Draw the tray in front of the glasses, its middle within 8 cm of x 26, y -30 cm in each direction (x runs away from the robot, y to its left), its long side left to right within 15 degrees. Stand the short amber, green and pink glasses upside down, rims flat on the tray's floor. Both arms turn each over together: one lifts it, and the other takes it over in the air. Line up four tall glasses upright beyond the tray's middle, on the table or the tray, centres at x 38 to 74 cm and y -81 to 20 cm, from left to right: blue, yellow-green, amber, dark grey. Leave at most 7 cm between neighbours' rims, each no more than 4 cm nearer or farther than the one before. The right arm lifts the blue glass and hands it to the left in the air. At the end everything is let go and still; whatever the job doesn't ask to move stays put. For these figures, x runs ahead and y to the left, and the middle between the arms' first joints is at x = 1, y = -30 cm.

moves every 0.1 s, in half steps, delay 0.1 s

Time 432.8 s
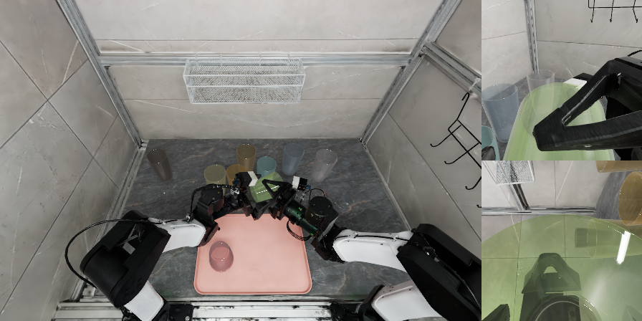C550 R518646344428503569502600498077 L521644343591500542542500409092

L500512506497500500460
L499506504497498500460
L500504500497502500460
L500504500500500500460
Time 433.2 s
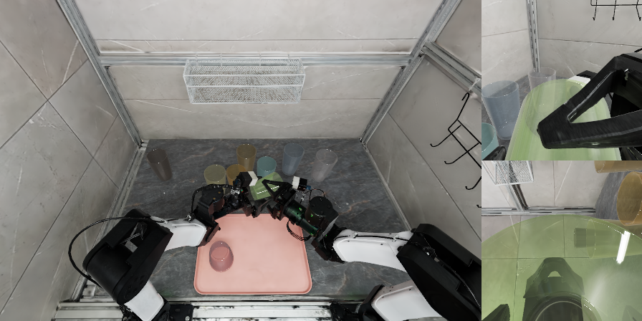C550 R518646344428503569502600498077 L521645343591500542542500409076

hold
hold
R497496500
R497496500
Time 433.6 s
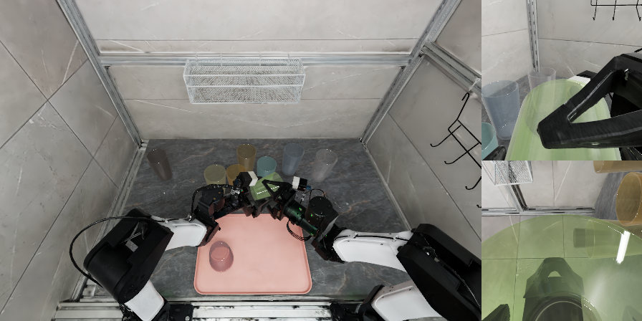C550 R518647344428503569503600498077 L521646343591500542542499409076

R497496500
R497496500
R497496500
R497496500
R497496500
R497496500
R499496499
R499496499
R499496499
R497496500501498501517
R499496499501498501517
R500496500501498501515
R501506501 L499496499
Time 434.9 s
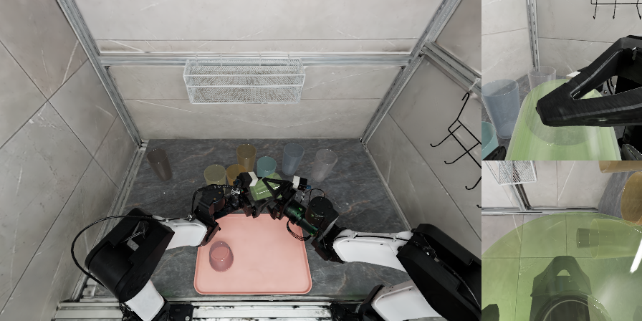C550 R518645344428501569501600499092 L521646344591501542542500409076

R501506501 L499496499
R501506501 L499496499
R501506501 L499496499
R500504500 L499496499
R508504491 L491498495496500504490
R518504481 L483502492493500510490
R541506462 L468508484488500522490
R563506447500502497500 L455514475485500530490
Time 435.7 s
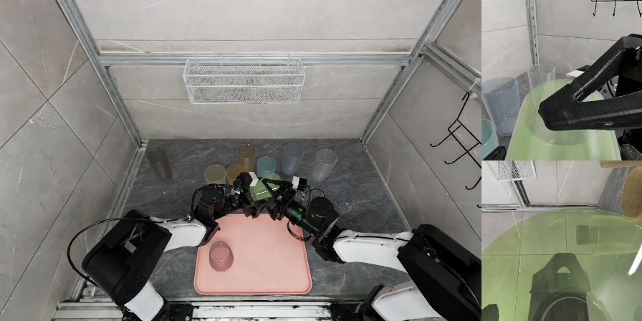C550 R518646342426502568502600499093 L521646343591504542542499409076

R559506457 L457516479485500527490
R557512468501504487500 L451526473481500535490
R559524475503504476500 L447544469474502542490
R565536484507504460500 L437548462470502549490
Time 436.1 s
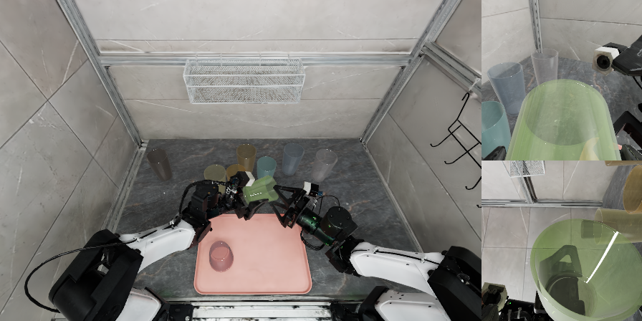C550 R526643335425499567501600502093 L514646340588518543544501410076

R565536492514504450500 L432542461469502551490
R555554497512502440500 L442534457470502549490
R551570496506500435500 L449534452472502550490
R551570496508500433500 L467542444471500552490
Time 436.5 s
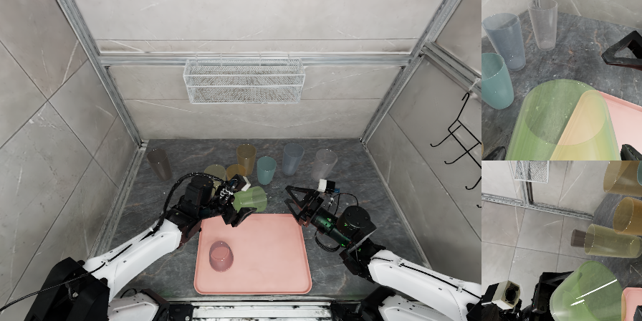C550 R536641334428503569518597514093 L506652335581543540544500410076

R552562497509498435500 L482546437471500552490
R552552497512498435500 L496544431472500553490
R552548497514498436500 L501542429473498552490
R552546494512498437500 L499540436473494552490
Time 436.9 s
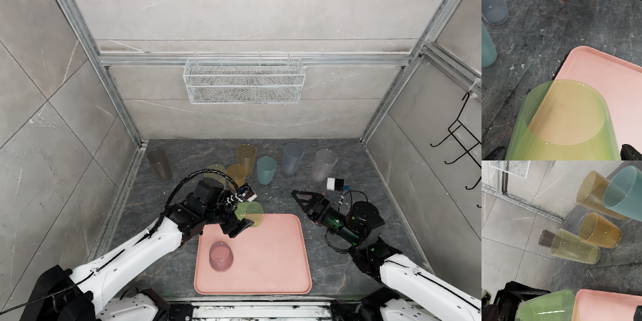C550 R544645335432516571544587522093 L504658326567567531543499410076

R554548495512498437500 L498546441472492553490
R555546494512498437500 L495550441471490555490
R555544494512498437500 L494548439472488553490
R555542494512498437500 L492544438472488553490
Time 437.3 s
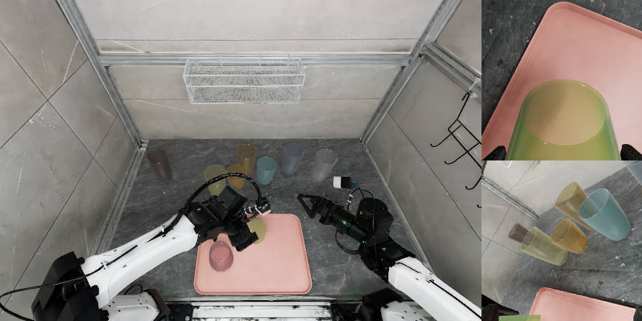C550 R552648335438526574565570530093 L508665316548585522541500409076

R555540494512496437500 L492542438473486555490
R556540493512498440500 L491542442475486553490
R556540493512498440500 L486542445475486550490
R539534490507498454500 L479530461481486537490
